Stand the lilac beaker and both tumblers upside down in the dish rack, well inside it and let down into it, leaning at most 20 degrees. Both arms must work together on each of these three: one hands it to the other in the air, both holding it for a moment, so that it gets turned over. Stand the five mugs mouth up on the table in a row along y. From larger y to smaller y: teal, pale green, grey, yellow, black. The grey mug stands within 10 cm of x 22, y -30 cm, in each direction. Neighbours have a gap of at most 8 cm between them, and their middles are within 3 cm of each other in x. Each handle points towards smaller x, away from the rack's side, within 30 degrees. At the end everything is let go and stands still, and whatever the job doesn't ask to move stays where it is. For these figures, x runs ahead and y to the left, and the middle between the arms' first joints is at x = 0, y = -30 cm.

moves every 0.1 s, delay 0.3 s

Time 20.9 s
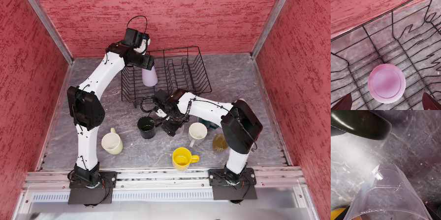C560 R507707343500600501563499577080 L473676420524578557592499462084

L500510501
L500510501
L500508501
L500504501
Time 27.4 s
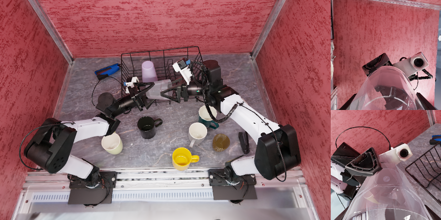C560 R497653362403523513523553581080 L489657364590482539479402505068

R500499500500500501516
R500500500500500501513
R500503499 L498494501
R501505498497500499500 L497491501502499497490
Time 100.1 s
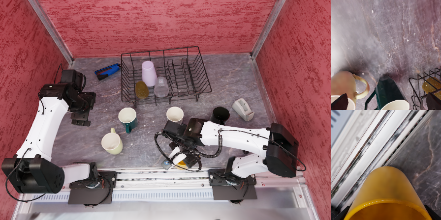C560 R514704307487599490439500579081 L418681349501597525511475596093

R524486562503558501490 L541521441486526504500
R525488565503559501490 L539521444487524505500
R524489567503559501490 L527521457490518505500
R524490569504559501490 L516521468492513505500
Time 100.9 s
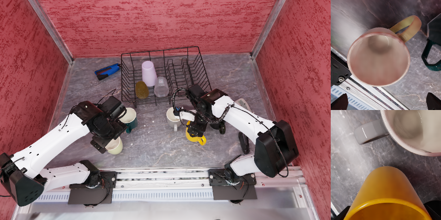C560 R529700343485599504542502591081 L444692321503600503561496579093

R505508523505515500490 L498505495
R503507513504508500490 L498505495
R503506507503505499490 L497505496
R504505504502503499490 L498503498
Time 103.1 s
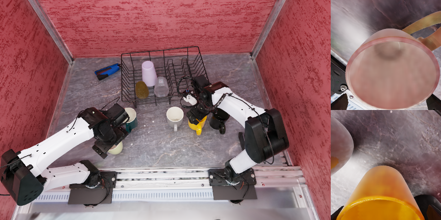C560 R535703359490599513575498567094 L442702319499600499562501578093

R533456466498496501500 L494501510
R525469471499496502500 L498500506
R511482479498495502500 L500500503501503499491
R502487485498495503500 L500500503500502499491
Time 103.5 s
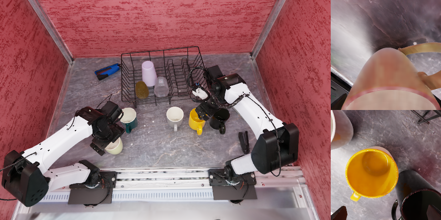C560 R545686355491598515576497564094 L437705323500600500561500580093

R495490489499495503500 L500500503500501499494
R494490492499496503500 L500500502
R494490493500497504500
R494490493500497504500
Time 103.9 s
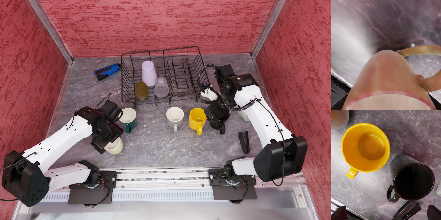C560 R551682351493599514576496565094 L437705324500600500562500578085

R495492494500497503500 L501499501500500499481
R496494495500498502500 L501499501500500499481
R498497497 L501499500500500500484
L501499500500500500484
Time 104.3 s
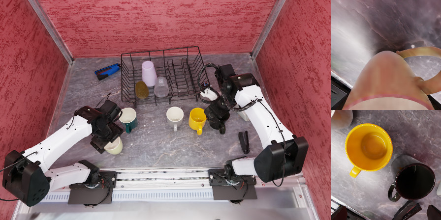C560 R550681350491599514575498566094 L437705324500600500562500578084

L501499500500500500484
hold
hold
hold
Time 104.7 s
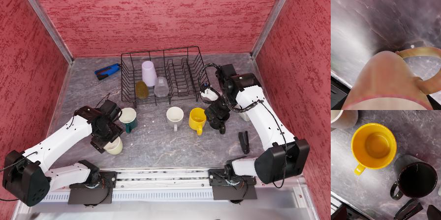C560 R550680349489598514574499567094 L437705324500600500562500578083

hold
L499485497501502499490
L498472495502504499490
L500449493507514497490
L502431493512523494490
L506422497514535495490
L509423499513544498490
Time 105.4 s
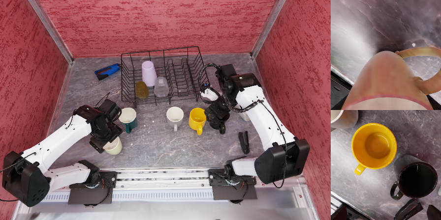C560 R550680349489598514574499567094 L436702324500600500564500577083

L516440506511552503490
L521455513510557505490
L525475518508561508490
L528486522507563509490
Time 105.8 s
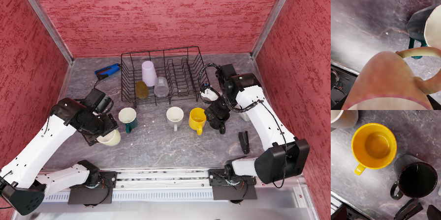C560 R550680349489598514574499567094 L440678325509599514584485552083

L531491524508566509490
L532491525508568507490
L532490525510569506490
L532489525511569504490
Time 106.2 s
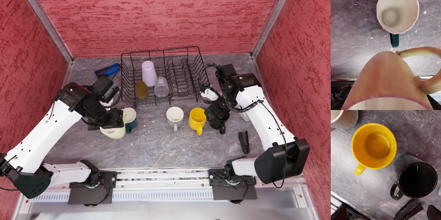C560 R550680349489598514574499567094 L447671330508599510600492498083

L532490524512569504490
L533489525512569503490
L533490526512569503490
L533490526512568503490
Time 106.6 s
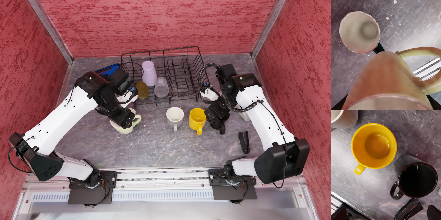C560 R550680349489598514574499567094 L456671337506600507578499437083

L533490526512566502490
L534489526513565502490
L535497528513561501490
L535505528513558501490
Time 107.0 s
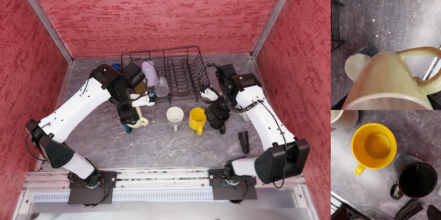C560 R550680349489598514574499567094 L465671343506600506524505403083

L533523527510551501490
L533535527508546502490
L528545523505536502490
L524552519502529503490
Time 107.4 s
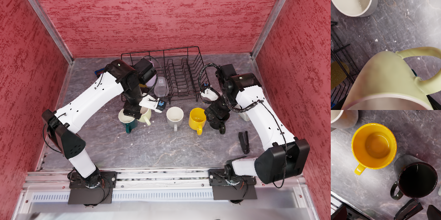C560 R550680349489598514574499567094 L474675350507600507467509406083

L517549513500518502490
L513542511500510501490
L510531507501505500490
L508524505500503500490
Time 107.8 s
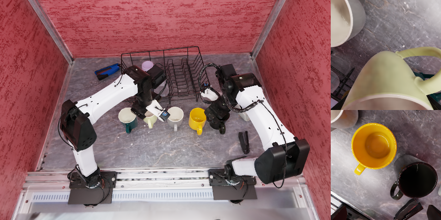C560 R550680349489598514574499567094 L480691355503600503437504422083

L507515504
L505510502
L503506501501502499490
L502504499
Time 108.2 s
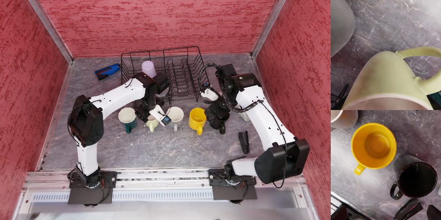C560 R550680349489598514574499567094 L481703356499600499434499425083

L503501500
L503501500
L503500500
L503500500
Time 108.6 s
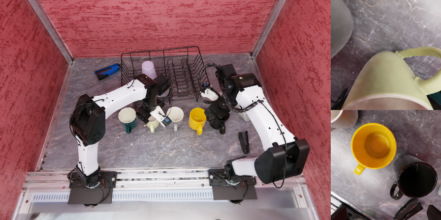C560 R550680349489598514574499567094 L481705356499600499433499425083

L503500500
L503500500
L503500500
L502500500
L502500500501501499514
L502500500501500499512
L502500500501500499510
L499498499
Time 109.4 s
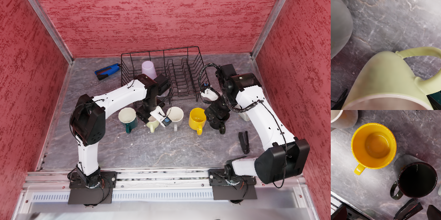C560 R550680349489598514574499567094 L481705357499600499433499426083

L498498499
L497497499
L496487498499499501500
L494477496498499502500
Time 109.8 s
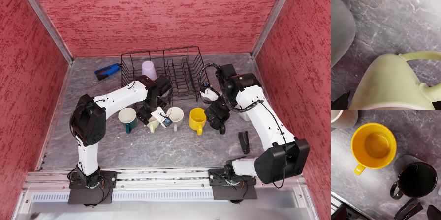C560 R550680349489598514574499567094 L482706357500600501432501427093

L491462492
L488450489
L480449481
L474451474
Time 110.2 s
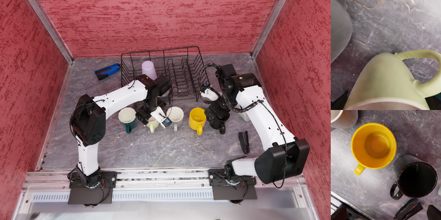C560 R550680349489598514574499567094 L482704356499600499432499427093

L475459475
L479467479500499501500
L486481487
L492490493
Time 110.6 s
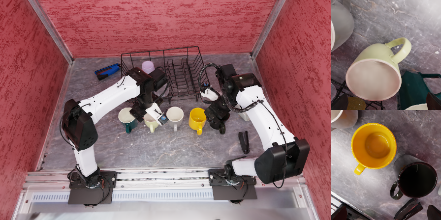C560 R550680349489598514574499567094 L478689351500600501432501427093

L495496496
L497498498
L497498499
L497498499
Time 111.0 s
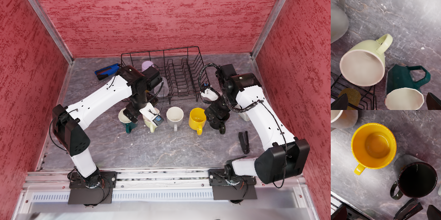C560 R550680349489598514574499567094 L474683348501600501432501427093

L498498499
L499498500
hold
L500498501
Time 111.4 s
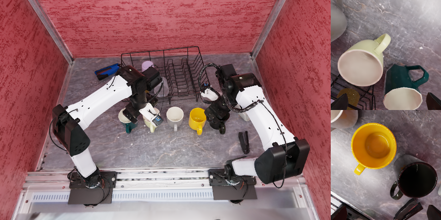C560 R550680349489598514574499567094 L473683347500600500432500427093

L501498501
L501498501
L501498501
hold
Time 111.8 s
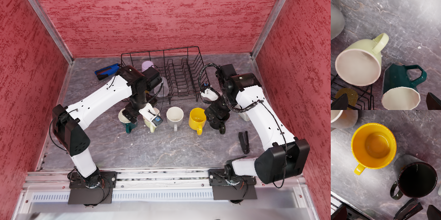C560 R550680349489598514574499567094 L473683347499600500432499426093

hold
hold
hold
hold
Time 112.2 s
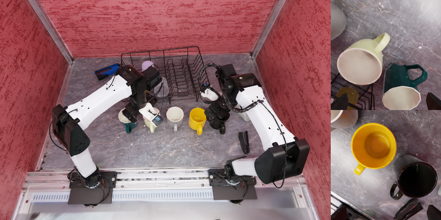C560 R550680349489598514574499567094 L473683347499600500432500426093

hold
hold
hold
hold
